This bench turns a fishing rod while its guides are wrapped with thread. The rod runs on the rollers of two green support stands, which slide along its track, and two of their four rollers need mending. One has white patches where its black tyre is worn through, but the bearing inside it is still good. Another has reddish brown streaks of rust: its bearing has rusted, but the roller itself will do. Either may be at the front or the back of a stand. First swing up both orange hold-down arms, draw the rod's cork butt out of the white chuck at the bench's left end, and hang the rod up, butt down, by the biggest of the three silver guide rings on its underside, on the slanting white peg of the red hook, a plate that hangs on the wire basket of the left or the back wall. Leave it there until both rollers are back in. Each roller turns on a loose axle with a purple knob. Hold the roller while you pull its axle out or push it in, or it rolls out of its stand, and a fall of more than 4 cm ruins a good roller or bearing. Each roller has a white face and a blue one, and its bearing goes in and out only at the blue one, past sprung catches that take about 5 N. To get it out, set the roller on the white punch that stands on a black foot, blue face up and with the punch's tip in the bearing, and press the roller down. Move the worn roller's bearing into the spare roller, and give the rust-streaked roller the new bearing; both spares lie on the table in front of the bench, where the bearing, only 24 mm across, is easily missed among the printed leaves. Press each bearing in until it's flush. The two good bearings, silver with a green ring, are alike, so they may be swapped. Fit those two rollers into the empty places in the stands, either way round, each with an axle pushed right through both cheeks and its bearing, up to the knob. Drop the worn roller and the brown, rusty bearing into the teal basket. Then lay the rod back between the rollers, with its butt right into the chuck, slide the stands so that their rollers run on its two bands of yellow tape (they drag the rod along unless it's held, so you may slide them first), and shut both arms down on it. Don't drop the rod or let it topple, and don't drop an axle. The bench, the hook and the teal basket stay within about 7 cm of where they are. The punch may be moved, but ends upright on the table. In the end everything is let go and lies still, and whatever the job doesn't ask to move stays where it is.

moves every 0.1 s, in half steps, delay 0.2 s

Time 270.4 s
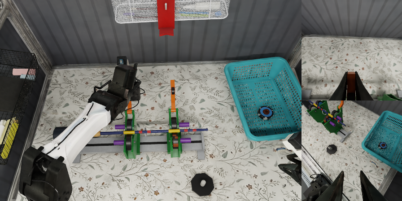C558 R585676305456575550574500567036 L468682381499565576600500501014

L500460381504498501500
L500478381504498501500
L501500384504498501500
L501514387506500500500
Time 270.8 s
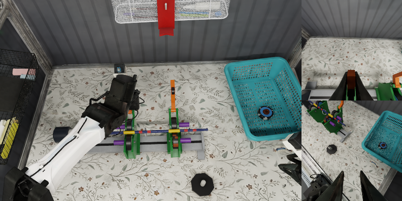C558 R585676305456575550574500567036 L469675366499561580600500501014

L501534395507500501500
L502546401507500501500
R486480517499492492505 L501558416508498499500
R471462530499484483505 L502566425508500499500
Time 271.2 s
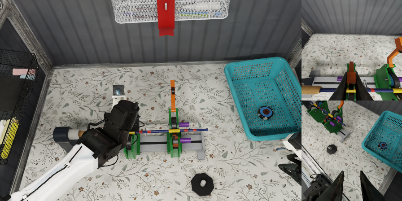C558 R585676305456575550574500567036 L469679349499557582600500501014

R460456558493482475505 L501562445507500501500
R461462578484492473500 L501554459507500501500
R457478601480508472500 L501546472
R456486618481522470500 L501550472
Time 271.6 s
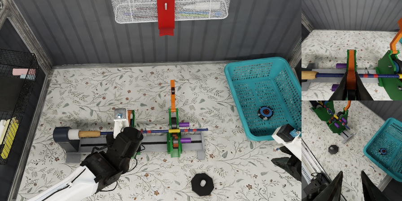C558 R576670311455580541564496577043 L469689341498553585600500502014

R445486630491534471500 L503536479499502502500
R438482637501544474500 L503524481
R426480637510550479500 L503526481492504503500
R416476636517554486500 L501526480492504503500
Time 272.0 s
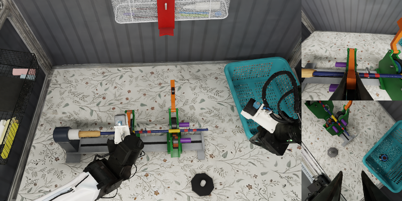C558 R563670327467589531564497577043 L469690340498548588600499503014

R406472633525558493500 L501526480492504503522
R398470629531560498500 L501526480492504503522
R392470624534562506500 L503522484492504503513
R386470621538564512500 L504512490
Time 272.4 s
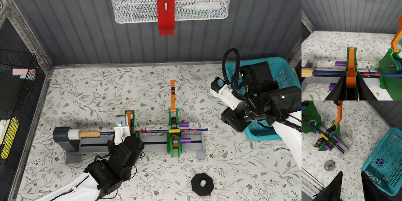C558 R543670345481589540578489562043 L469693339497550587600501502035

R383470618541568520500 L506468490497502497500
R379470617544570525500 L508428491
R389472612547572531500 L498386496
R398472610549572535500 L487362499501500496500
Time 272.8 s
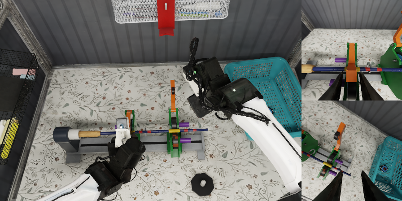C558 R524671357488584552589486543043 L469692337497553585600503501035

R427472596545566534500 L459412496488504505500
R450470584540558533500 L437472490473508513500
R477464560534542525500 L445512490473508516500
R490460542528528517500 L474516488481510513500
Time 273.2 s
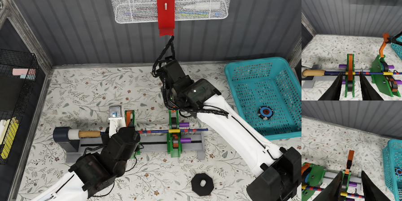C558 R510673369495575566599493515043 L466674338499553585600498502035

R493460529522518511500 L498502493492510506500
R492466525519512509500 L504490498499508502500
R490468521518510507500 L503484500
R490472521516508506500 L503482503
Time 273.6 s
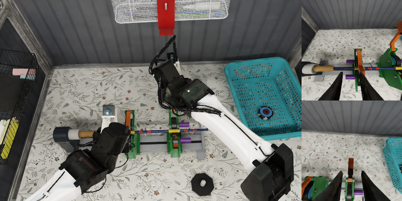C558 R510672372498571570600497505043 L462678336498561579600504499035

R490476518514506505500 L502482504
R492484512510504504500 L502482504
R496494507 L500488503
L500492503
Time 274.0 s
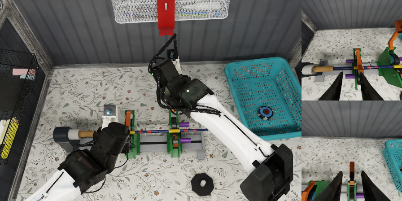C558 R509668374499566575600499502043 L462677336500560580600504497035

hold
hold
hold
hold
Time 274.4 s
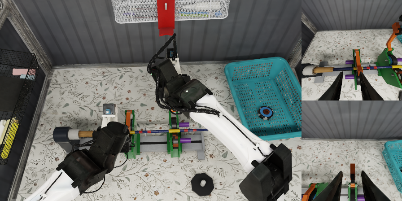C558 R509668375499566575600500501043 L462676336500560580600504497035

hold
R505524507497498497500
R511546515495500496500
R511562520
R510576522495498496500
R510566525
R506548527500498500500
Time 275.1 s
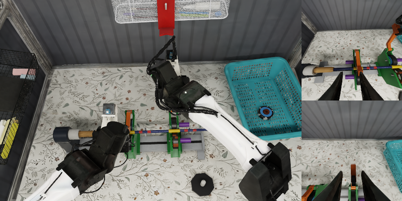C558 R508674376500566575600499501043 L462676336500560580600504497035

R501526520500498503495
R501518511500496503495
R505516504497496500495
R506518502496496499495
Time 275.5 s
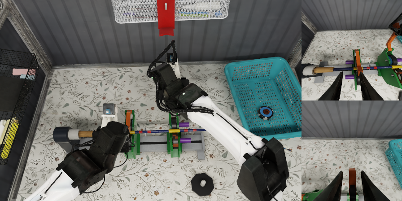C558 R508677379500565576600500501039 L462676336500560580600504497035

R507518501496498499495
R510518501496498499495
R508518499496498499495
R506512500496498499495
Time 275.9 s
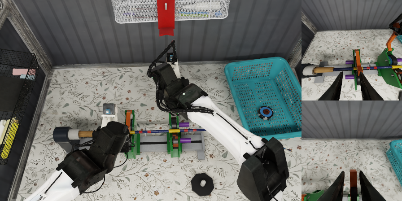C558 R509678380499565576600500501032 L462676336500560580600504497035

hold
R498496499
R498496499
R498496499
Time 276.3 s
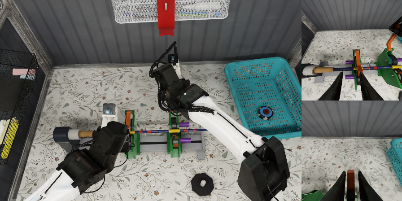C558 R509680380499567575600499502028 L462676336500560580600504497035

R500496500501500498495
R500496500501500498495
R500496500500500500495
R500496500500500500495
